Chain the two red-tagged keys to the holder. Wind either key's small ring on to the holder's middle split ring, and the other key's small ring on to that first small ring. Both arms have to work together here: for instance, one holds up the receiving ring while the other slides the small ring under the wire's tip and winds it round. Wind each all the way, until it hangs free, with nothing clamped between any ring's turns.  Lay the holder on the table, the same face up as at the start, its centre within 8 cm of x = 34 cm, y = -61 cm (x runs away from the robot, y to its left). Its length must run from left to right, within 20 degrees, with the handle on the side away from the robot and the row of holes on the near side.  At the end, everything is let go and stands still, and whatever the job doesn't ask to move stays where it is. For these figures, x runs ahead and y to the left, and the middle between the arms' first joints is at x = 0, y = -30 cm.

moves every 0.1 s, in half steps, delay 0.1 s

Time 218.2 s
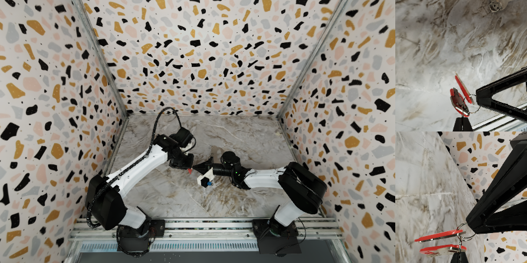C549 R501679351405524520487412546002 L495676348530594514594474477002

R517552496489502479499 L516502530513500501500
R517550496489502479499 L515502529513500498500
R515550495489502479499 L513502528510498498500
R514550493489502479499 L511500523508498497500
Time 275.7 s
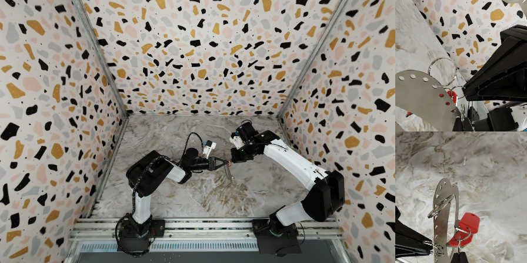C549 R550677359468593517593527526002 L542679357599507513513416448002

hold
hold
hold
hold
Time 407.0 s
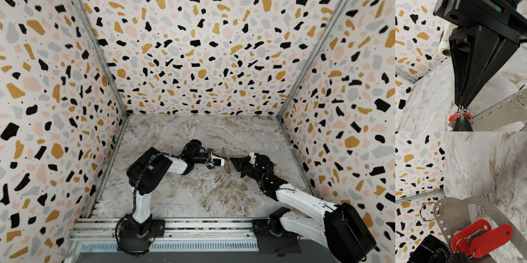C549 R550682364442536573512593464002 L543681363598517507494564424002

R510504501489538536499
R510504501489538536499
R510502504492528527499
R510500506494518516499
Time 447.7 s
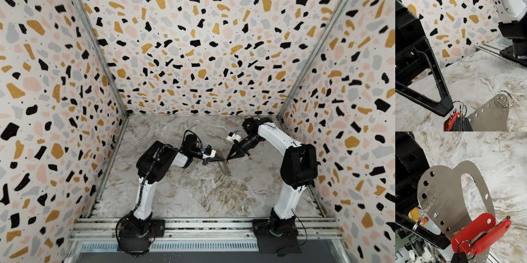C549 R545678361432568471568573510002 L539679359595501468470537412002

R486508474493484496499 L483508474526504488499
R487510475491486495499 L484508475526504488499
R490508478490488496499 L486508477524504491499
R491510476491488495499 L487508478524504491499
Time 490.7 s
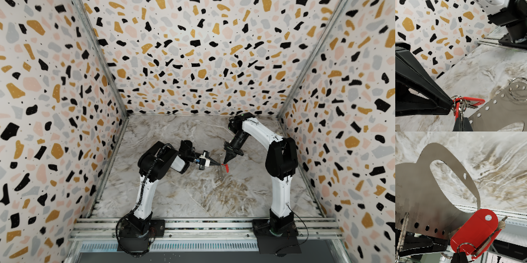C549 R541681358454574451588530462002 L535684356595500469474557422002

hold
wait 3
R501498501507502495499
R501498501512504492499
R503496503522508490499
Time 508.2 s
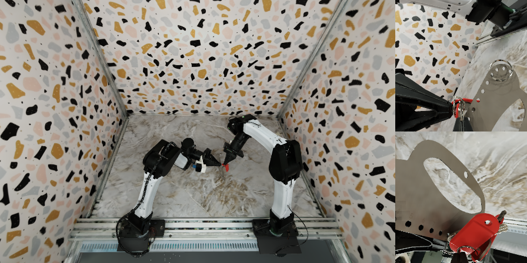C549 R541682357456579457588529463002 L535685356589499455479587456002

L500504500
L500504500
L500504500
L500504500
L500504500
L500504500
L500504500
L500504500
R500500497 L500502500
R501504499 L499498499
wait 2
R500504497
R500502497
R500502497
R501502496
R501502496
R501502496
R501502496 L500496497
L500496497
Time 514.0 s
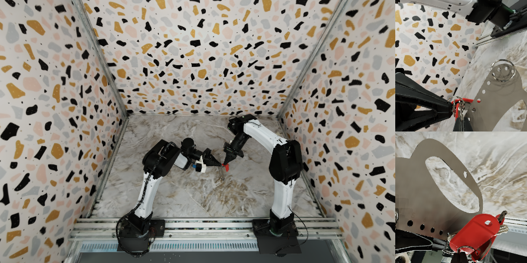C549 R541681356456579457588529463002 L535685356589499455479587456002

R495504506 L501504499
R495504506 L501504499
R495504506 L501504499
R495502506 L501504499
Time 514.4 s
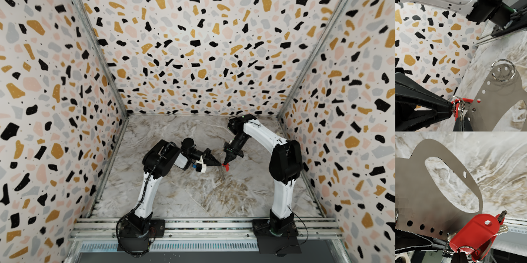C549 R541681356456579457588528463002 L535685356590499455478587455002

R495502506
R496502504
R496502504
R496502504
R496502504
R496502504
R496500504
R496500504
R497500503
R497500503
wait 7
R499500501 L500500500
R501500501 L497500500
R503502500 L496500502
R504502501 L495500503
L496500502
L496500502
L496500502
L496500502
L496500502
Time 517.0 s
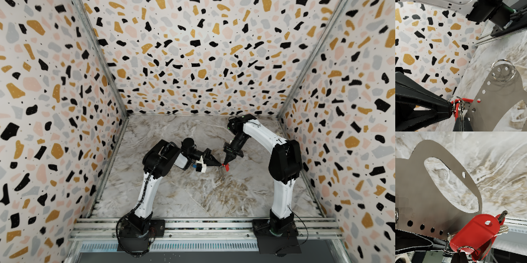C549 R541682356457579457588528463002 L535685356590500456478586455002

L496498502
L496496502
R501496496 L497496500
R503496497 L497496500
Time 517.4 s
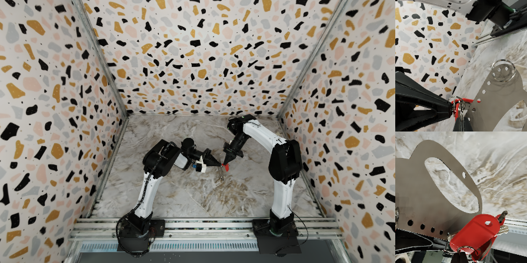C549 R540682357456579457588529463002 L535686356590500456478586454002

R503498497 L497496500
R503498497 L497496500
R503498497
R503498497
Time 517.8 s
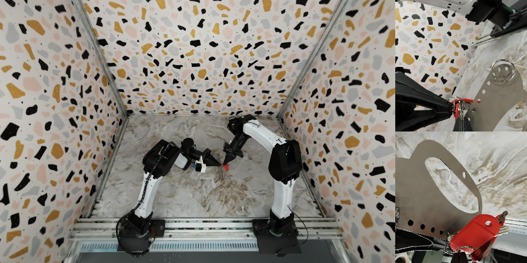C549 R540682357456579457588529463002 L535686356589500455478586454002

R503498497
R503500497
R503500497
R504500498
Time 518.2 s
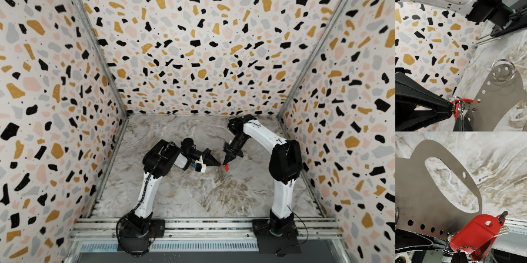C549 R540682357455579457588530463002 L535685356590499455478586455002

R504500498
R503500497
R503500497
R504500498
R504500498
hold
L500500500
R501500499
hold
hold
hold
hold
hold
hold
hold
hold
hold
L501500501
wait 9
L501498501
hold
hold
hold
hold
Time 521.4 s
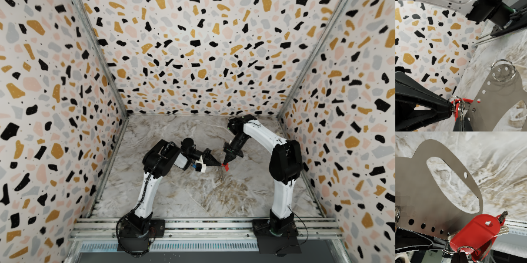C549 R540682357456579458588530463002 L535685356590499455478586455002

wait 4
R500500497499500499514
R500500497499500499510
R501500499499500499506
hold
hold
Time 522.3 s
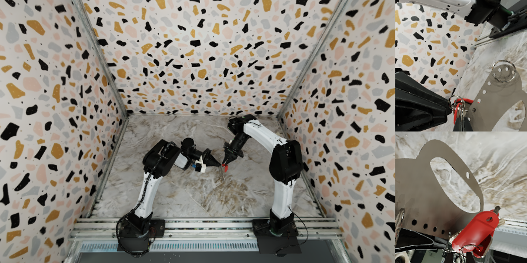C549 R540682357456579458588530463011 L535685355589500454477586455002

hold
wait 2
R499500501512504495500
R499500501524508491500
R501498501536512486500
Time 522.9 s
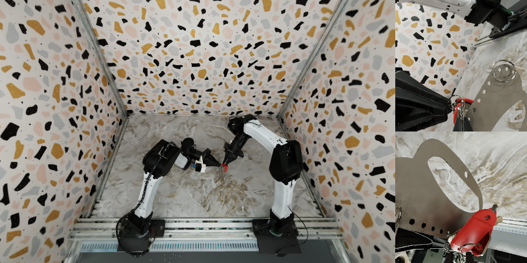C549 R541681356456580459588529462011 L535685355589500454477586455002

R498498506544514483500
R497502516551516481500
R496508523553518480500
R497512527554520478500
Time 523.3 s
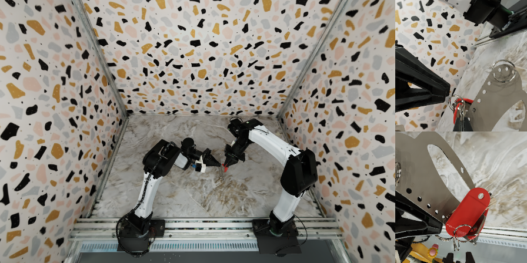C549 R541679352463591479589528464011 L535685356589500454477586455002

R496510531555522480500
R496508534557522481500
R497504537557522481500
R497502540557522484500
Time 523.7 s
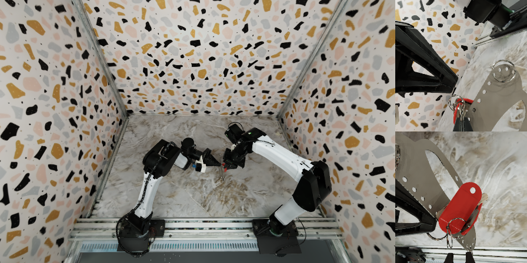C549 R541680350471596499590527465011 L535685356589500455478586455002

R495500541556522485500
R495500541543518490500
R494498543531516495500
R493496542523512499500
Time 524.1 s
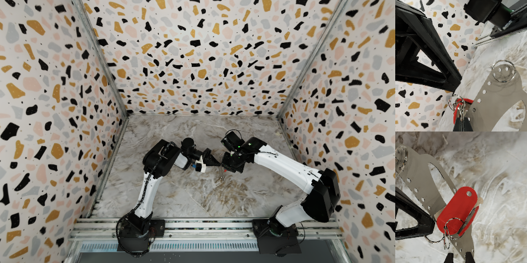C549 R541680350480596520590526465011 L535685356589500455478586455002

R494500534517508502500
R493500529514504502500
R492500525511504502500
R491500522511502502500
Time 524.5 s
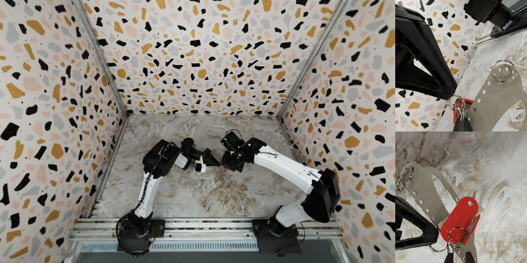C549 R542680352481595524589527463011 L535685356589500455478586455002

R493500517509502502500
R495502509
R496500504
hold
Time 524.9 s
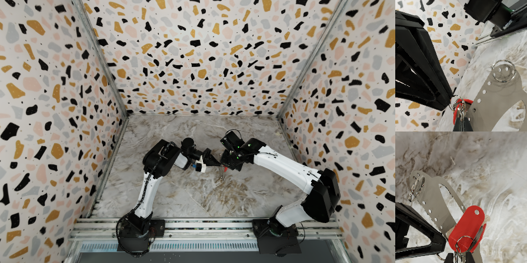C549 R541680355481594528588529463011 L535685356589499455478586455002

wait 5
R500504497
R500506497
R500506497
R500508497
R499506499
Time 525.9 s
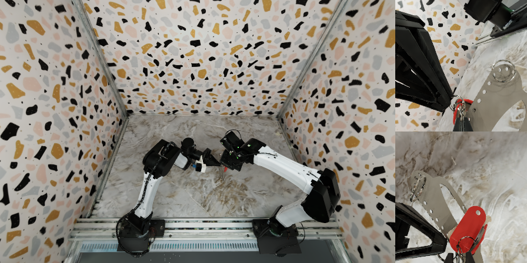C549 R541681355481594528588529463011 L535685356589499455478586455002

R499506499
hold
hold
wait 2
R499502501500500500489
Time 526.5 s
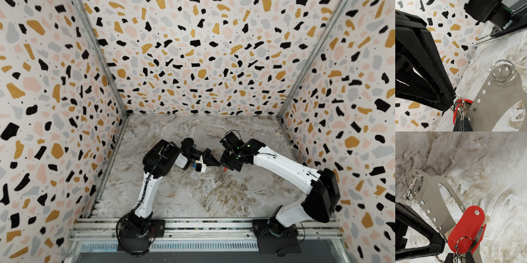C549 R541681355481594528589529463011 L535685356589499455478586455002

R499500501500500500489
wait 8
R499500499
R499502499 L500500500
R497502497 L500498500
R497502497 L500498503
R497504497 L500496503
R498504496 L502496504
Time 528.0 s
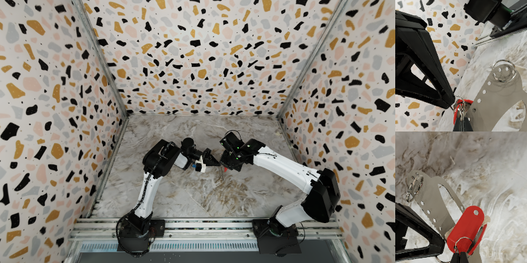C549 R541681355481594528588529463002 L535685356589500455478586455002

R498504496 L502496504
R497506495 L503494505
R497506495 L503494505
R498506496 L503494508
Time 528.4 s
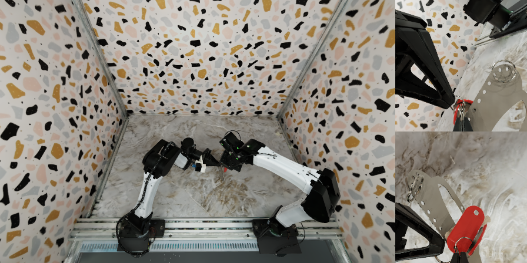C549 R541681354481594528588529463002 L535685356589500454477586455002

R498506496 L505492510
R498506496 L505492510
R498504496 L505492510
R500506494 L505492507
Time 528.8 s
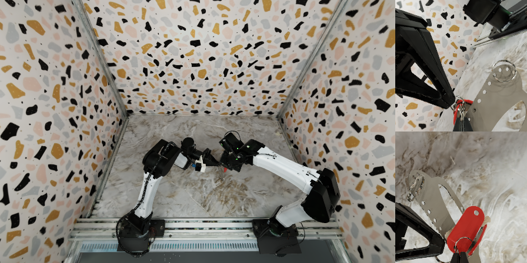C549 R541681354482594529588529463002 L534686356589500454476585454002

R500504494 L505492507
R498504493 L505492507
R499504492 L505492507505498497500
R499504492 L504492504505498497500
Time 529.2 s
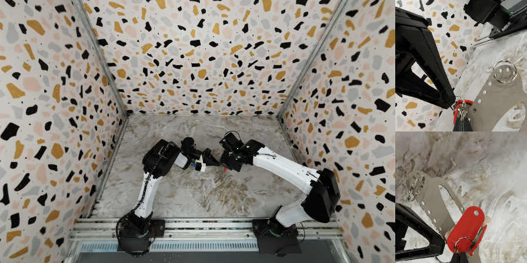C549 R541681355482594530588529463002 L534685356589500454476585453002

R499506492 L503494503
R498508490 L503496503
R498508490 L501496501
R499506492 L501498501
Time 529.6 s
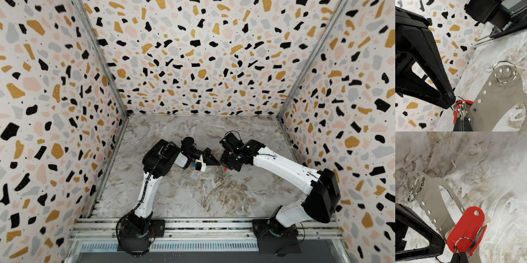C549 R541681355482593531588529463002 L535685356589500454476586454002

R501504493 L501500499
R500502494 L500502497
R501500496 L498504496
R503498497 L498506493
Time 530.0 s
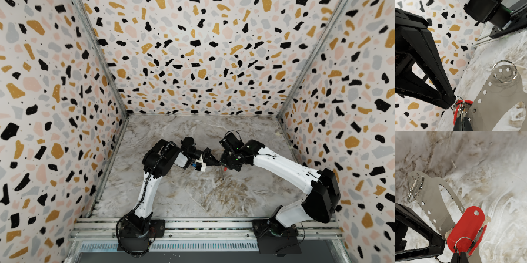C549 R541681355482593531588529463002 L535685356589500454477586455002

R503496500 L497508492
R503496500 L498508493
R503496497494498500499 L497508492
R501496496494498500499 L496510489
R501498496494498500499 L496510489
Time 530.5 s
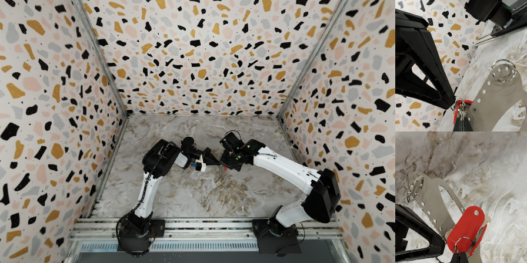C549 R541681356482593531588529463002 L535685357589500455478587456002

R501498496494498500499 L496510489
R501498496494498500499 L496510489
R501498496 L497510492
R501496499 L498508493
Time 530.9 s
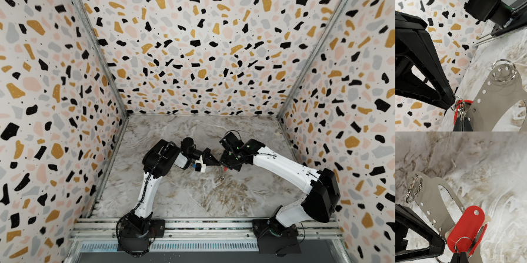C549 R541681355482594529588529463002 L535685356589499455479588457002

R501494499 L498506496
R500494500 L499506499
R501494501 L499506499
R500494503 L497506500
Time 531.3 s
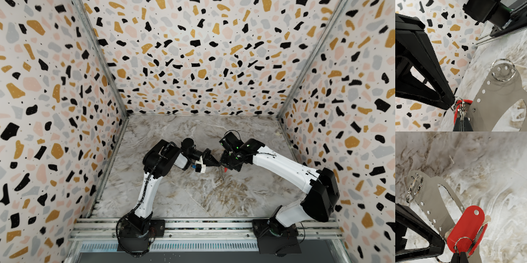C549 R541681354482594527589528463002 L535685355589499455479588457002

R500494503 L497506500
R500494503 L497506500
R500494503 L497504500
R500494503 L497504500
R500494503 L499504501
R499494501 L499504501
R499494501 L499504501
R497494503 L499504501
R499494501
R499496501
R497496503
R497496503
R497494503
R499496504
R499496504
R499496504 L500500500
R497498503
hold
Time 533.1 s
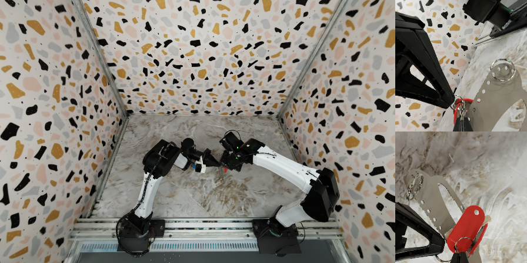C549 R541681354481595527589528463002 L535686355589500455478587456002

hold
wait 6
R500500500493500505499 L500498497492502506500
R501502499486500509499 L501498493484502510500
R500502494478500513499 L499498489478502513500
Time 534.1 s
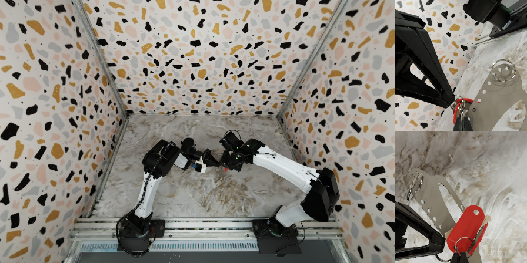C549 R541681354481595526588528463002 L535685356589500455477586454002

R499504492473500516499 L499500486475502513500
R499510489470500513499 L499504483471502515500
R500514484467498513499 L499508480468504518500
R499514480467498513499 L499508477468504518500
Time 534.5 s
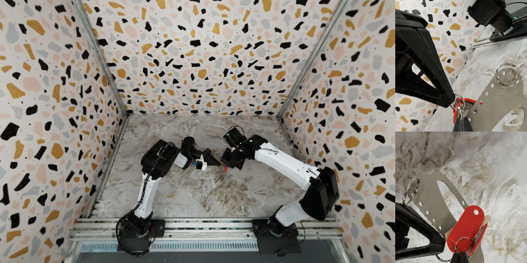C549 R541680354474595517585531458002 L535684356589500455472579445002

R500514479465496515499 L498506475467504516500
R500512476464496514499 L500506473467504516500
R500514476463496515499 L501506472467504516500
R501514474463496515499 L501506472468506518500
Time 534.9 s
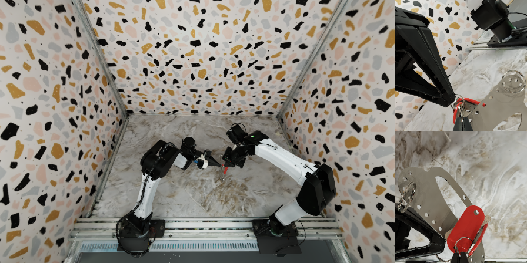C549 R541681354466594504582532452002 L535684354590500456467566433002

R501514474463496515499 L501506472468506518500
R501514474463496515499 L501504472468506518500
R500512473463498515499 L500502470468506518500
R501512472461498517499 L501502469467508516500
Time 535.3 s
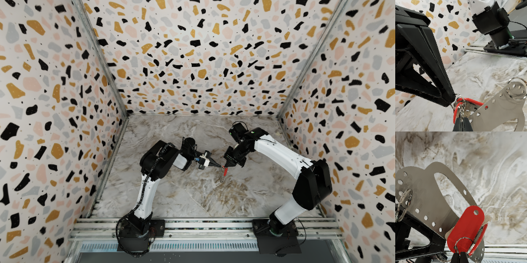C549 R542681353460592494580531448002 L535685353590500456463555425002

R501512469460498518499 L501502466468508515500
R501512469460498518499 L499500467468508515500
R500512470459498517499 L499502467471508515500
R501514469459496517499 L501502466472510513500
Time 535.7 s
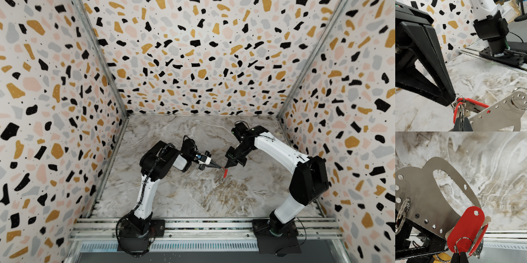C549 R542681352453587483577530443002 L535684352590500455459539417002

R501514469459498517499 L501502466474510514500
R501512466457498518499 L502500464475510513500
R501512466457498518499 L502500464475510513500
R499510467456500520499 L501498466472510513500
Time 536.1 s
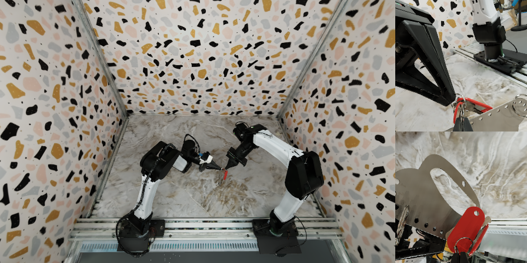C549 R542683350447580470575527440002 L535685350589500455456521413002

R500506470456500520499 L501494469474510512500
R500504473455500521499 L501492472475510510500
R498508475453500520499 L501494474478510510500
R498512475453500520499 L501498474478510510500
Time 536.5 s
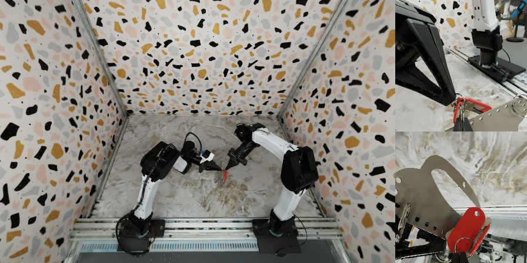C549 R542683350442572462573525436002 L535685349589499455455505411002

R498510475453502520499 L501498474479510511500
R500510476454502518499 L501496474481510510500
R499508477454502518499 L503494476481512510500
R499506477460502515499 L501494477488510505500
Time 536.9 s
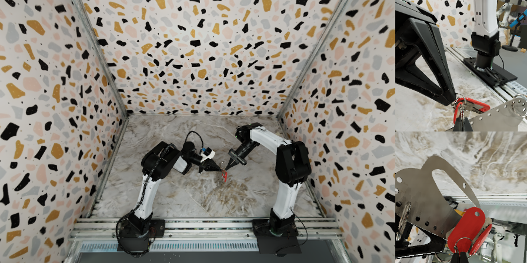C549 R542684350437562453571522433002 L535685349589499455455488412002

R499504477468502512499 L501494477497510500500
R499504477475502507499 L503492476507510495500
R499502477476502506499 L501492477509510492500
R499502477475504504499 L501492477511510494500
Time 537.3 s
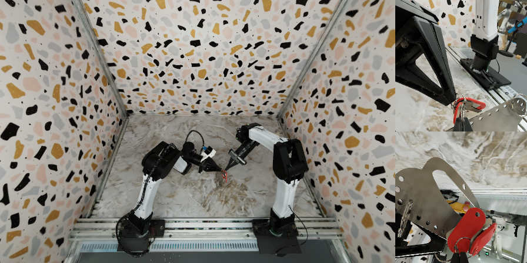C549 R542684350435557449571521433002 L535685349589499454455478413002

R499504477475504504499 L501492477512510492500
R499502480476504503499 L502492480512510492500
R499504483482504503499 L502494483511508494500
R501504490490502502499 L502496489508504494500
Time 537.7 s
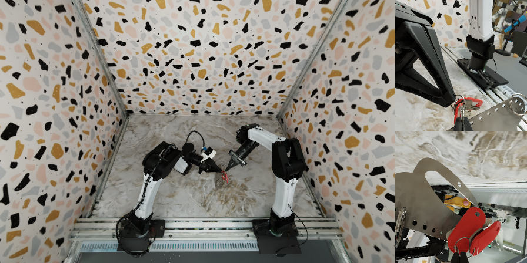C549 R542684348434551445570516431002 L535685347587499451452481414002

R500502494 L501496496505502497500
R499502501 L500496500
R500504503
R500502503
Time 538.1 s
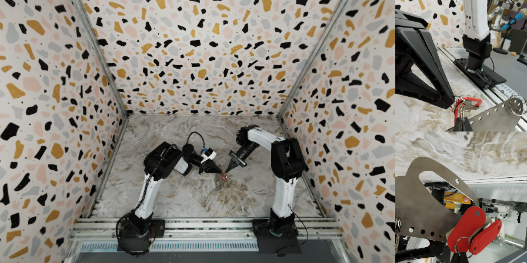C549 R542684347433550444570515430002 L535685346587498450451483415002

R500502503
hold
hold
hold
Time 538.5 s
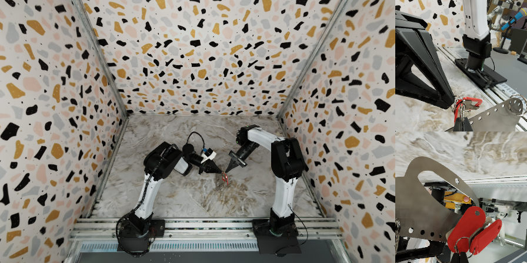C549 R542684347433550444570515430002 L535685346587499450451484415002

L501496501
L501496501
L501496501
L501494501
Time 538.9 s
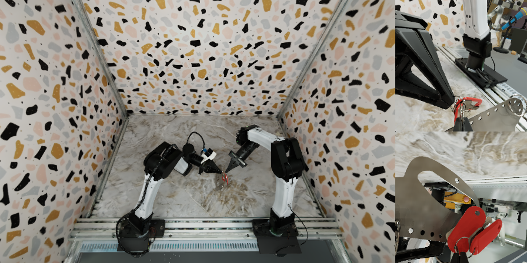C549 R542685347433550444570515430002 L535685346587499450451484415002

L500494500
L500494500
L500494500
L500496500
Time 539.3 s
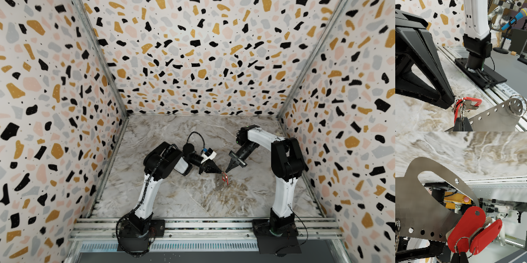C549 R542685347433550444570515430002 L535685346587499450451483415002

L500496500
L500496500
L501496501
R499498499 L501496501
L501496501
R497498497 L501498501
R497498497 L502498504
R497498497 L502498504
R496496496 L502498504
R496496496 L503500505
R497496495 L503500505
R498496496 L503500508
R498496496 L503500505
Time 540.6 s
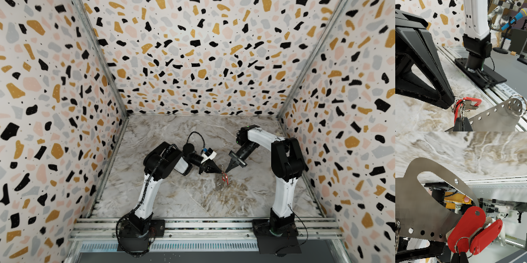C549 R542684347433550445569515430002 L535685346586499450450483415002

R498498496 L503502505
L503504505
L503504505
L503504505
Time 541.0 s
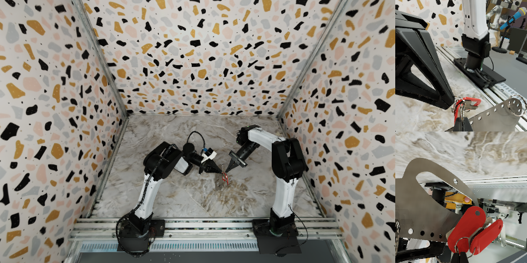C549 R542684347433550445569516430002 L535685346586499449449484415002

L503504505
L503504505
L503504505
L503504505
L503504505
L502504504
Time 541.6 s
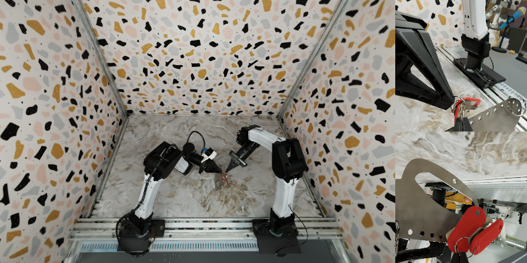C549 R542684347433550445569516429002 L535684347586499449449484415002

L502504504
L502504504
R500500497 L500506506
R501498496 L499506504
R501498496 L499506504
R501498496 L496506504
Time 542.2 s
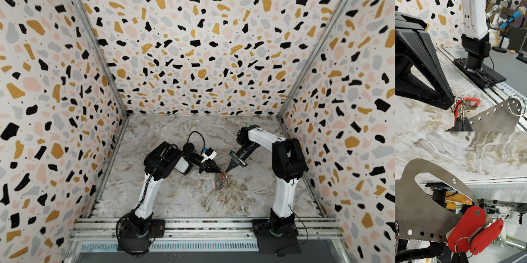C549 R542684347433550446569516429002 L535684347586499449449485415002

R502496494 L496508504
R502498494 L496508504
R502498494 L496508504
R502498494 L496508504
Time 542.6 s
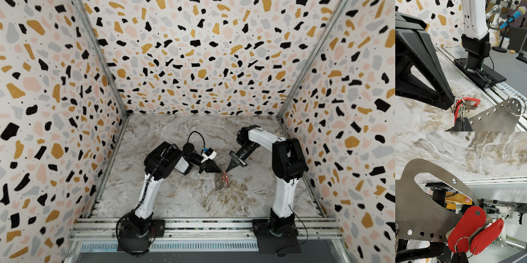C549 R542684347433550446569516429002 L535684347586499449449485415002

R502498494 L496508504
R502498494 L496508504
R502496494 L497506503
R501496496 L497506503
